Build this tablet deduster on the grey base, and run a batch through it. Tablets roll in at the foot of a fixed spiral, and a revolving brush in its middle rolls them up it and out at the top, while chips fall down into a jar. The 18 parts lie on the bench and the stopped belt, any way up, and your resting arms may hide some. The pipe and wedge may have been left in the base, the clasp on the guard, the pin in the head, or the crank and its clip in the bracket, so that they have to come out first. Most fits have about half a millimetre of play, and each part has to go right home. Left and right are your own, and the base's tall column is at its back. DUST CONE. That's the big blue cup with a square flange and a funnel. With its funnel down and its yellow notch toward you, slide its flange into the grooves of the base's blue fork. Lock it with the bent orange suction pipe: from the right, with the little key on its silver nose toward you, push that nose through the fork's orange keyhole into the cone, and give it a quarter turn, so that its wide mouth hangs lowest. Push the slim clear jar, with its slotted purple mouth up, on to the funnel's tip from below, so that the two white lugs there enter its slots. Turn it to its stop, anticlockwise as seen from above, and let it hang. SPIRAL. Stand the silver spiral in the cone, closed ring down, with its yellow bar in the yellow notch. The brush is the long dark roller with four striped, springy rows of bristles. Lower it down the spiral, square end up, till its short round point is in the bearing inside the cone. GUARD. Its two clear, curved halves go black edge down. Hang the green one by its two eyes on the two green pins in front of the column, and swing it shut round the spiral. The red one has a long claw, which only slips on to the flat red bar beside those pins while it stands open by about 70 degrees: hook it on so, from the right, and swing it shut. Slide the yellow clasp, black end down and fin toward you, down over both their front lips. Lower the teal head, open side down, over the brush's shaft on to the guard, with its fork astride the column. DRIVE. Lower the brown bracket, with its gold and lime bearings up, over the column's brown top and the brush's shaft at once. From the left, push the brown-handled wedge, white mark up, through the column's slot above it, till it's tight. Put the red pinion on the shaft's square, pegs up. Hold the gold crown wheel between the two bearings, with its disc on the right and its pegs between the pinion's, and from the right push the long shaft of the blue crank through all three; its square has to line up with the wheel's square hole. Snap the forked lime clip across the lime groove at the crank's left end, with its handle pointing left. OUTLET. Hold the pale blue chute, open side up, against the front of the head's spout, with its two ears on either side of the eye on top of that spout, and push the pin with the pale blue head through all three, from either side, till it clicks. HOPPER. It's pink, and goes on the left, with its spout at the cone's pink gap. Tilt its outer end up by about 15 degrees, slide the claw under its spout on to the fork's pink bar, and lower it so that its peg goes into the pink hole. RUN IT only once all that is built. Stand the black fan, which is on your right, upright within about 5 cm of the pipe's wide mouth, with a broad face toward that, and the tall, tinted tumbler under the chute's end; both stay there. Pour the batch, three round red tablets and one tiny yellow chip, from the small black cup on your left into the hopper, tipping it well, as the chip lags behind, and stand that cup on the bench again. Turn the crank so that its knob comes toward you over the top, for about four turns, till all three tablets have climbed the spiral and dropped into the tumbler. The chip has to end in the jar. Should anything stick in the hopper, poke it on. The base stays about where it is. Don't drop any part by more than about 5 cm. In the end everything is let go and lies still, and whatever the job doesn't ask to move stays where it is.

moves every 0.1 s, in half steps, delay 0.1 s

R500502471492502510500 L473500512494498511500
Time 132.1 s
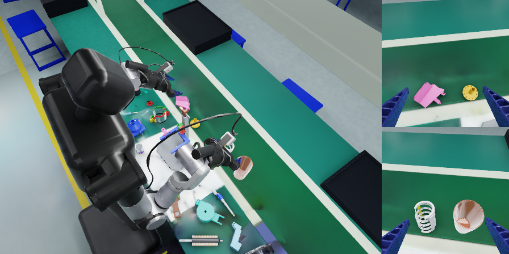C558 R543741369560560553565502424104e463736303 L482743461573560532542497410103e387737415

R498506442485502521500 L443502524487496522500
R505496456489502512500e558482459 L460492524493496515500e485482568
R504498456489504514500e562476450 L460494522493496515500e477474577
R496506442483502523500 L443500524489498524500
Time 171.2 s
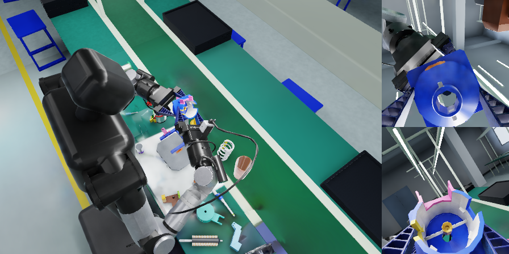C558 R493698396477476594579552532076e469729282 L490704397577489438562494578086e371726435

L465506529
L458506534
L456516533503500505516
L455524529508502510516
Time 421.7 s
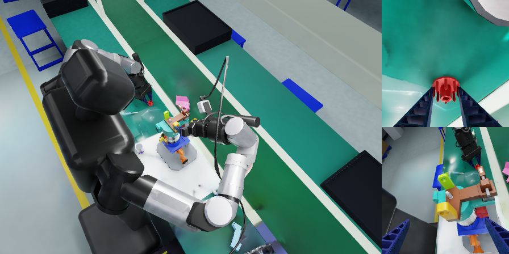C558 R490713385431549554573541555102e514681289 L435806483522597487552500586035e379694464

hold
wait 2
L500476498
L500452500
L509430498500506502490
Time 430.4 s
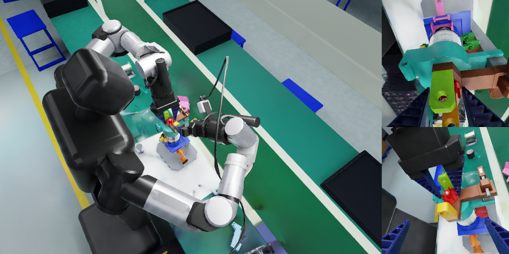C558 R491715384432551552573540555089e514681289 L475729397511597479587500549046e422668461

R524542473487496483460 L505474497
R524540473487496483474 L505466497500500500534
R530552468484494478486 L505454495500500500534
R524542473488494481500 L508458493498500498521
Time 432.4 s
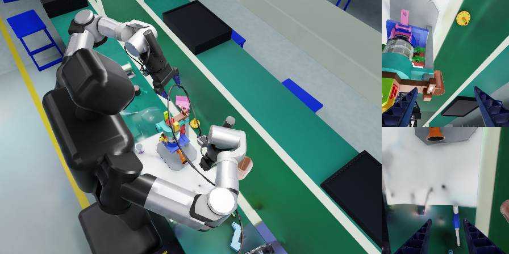C558 R519763353483599502582512557044e515680292 L481722431535593488550492586079e396664469

R523546468486494481500 L518554541499478496500e489534504
R521542472487494483500 L516550532497480495500
R518544473487494483500 L515554526497482497500
R523546470486494481500 L519560525498480500500
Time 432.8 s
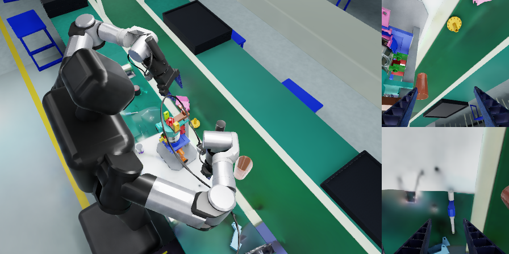C558 R524771348496600494581507559044e515682294 L484731438540591492539491592079e394669469

R519546469485496482500 L518562520496482499500
R519544471487496485500 L519562516496484499500
R521544470487494485500 L519568516498482502500
R523546468487496483500 L520568513496482499500
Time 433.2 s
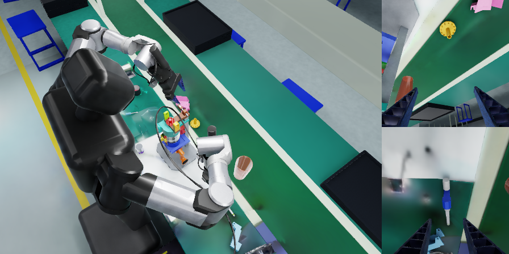C558 R528780342509598485579502561044e515687296 L489744441541591496526492596079e396676469

R516550475490498490500 L520568513496482499500e512556490
R511554480495498497500 L519570514496482501500e515558487
R512552482497498497500 L522568513496482499500
R507532487e498506508 L521568517498482500500
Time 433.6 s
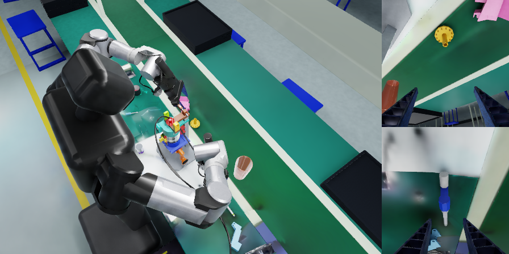C558 R532791337515597480578501562044e514691298 L494760445543590500512494599079e400687466

R501510496e503496507 L520572513496482501500
L521570515496482499500
L517570514498482500500
L516572512498482500500
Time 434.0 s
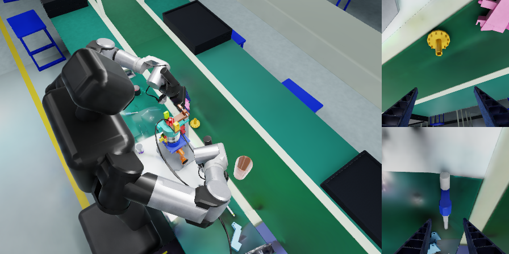C558 R532792337515597480578501563044e514691299 L498774448543590504499496600079e402697462

L516568510496482499500e511556470
L503566495495484495500e490560469
L492560482496488491500
L487554475496492491500
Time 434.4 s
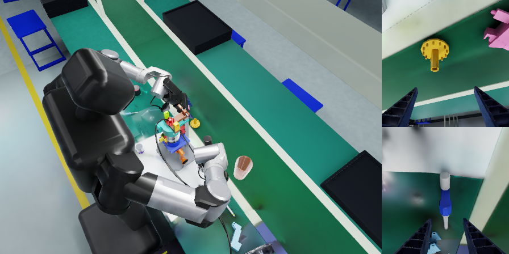C558 R532791337515597480578501563044e514691299 L499786446547588506489498599079e402706457

L492536480497494495500
L501530488
L509526498500498498500
L508524500
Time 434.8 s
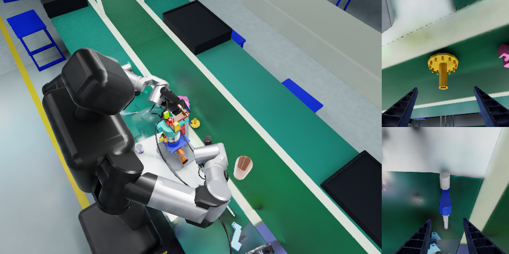C558 R532791337515597480578501563044e514691299 L499792444549587507487499599079e401711454

L504522499
L506516499
L504514499500498500500
L504512499e499514487
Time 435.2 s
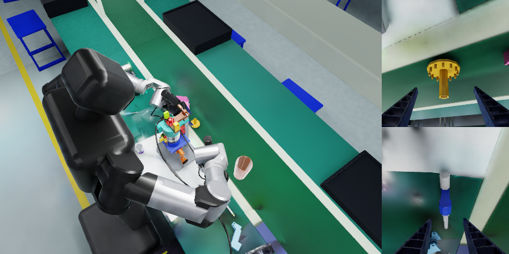C558 R532791337515597480578501563044e514691299 L500795444549587507487499599079e402713452

L504512499
L504510501
L506510501498500498500
L504506501
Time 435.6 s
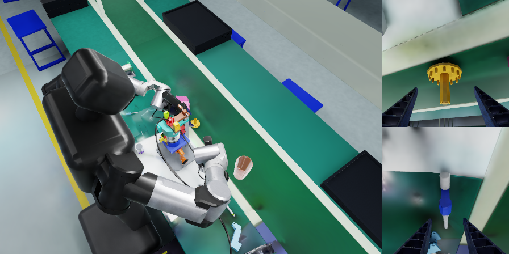C558 R532791337515597480578501563044e514691299 L501797444550586507487500599079e402714451

L500504502
hold
hold
L508514500
L514526501
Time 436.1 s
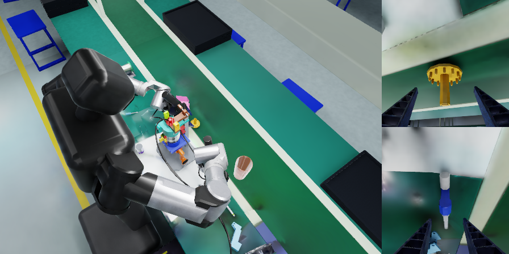C558 R532791337515597480578501563044e514691299 L502799444550586506487500599079e404715450

L514528501
L512522503
L510516500
L508514500
